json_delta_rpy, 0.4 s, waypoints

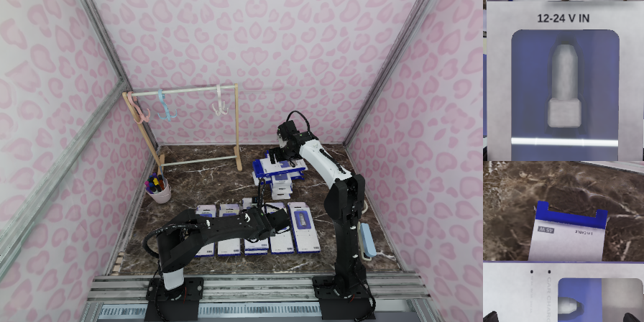R 501 -131 159, 45 8 -89, 19 -98 1, 97. L 205 6 71, 44 4 -90, 3 -100 -3, 89. Camera -119 65 876, 64 -1 -77, -1 -100 0

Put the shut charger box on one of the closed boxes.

{"right": {"position": {"x": 0.1, "y": 0.0, "z": 0.2}, "grip": 1.00}, "left": {"position": {"x": -4.4, "y": -0.7, "z": -18.8}, "rotation": {"roll": -0.4, "pitch": 2.0, "yaw": -0.6}, "grip": 0.89}}
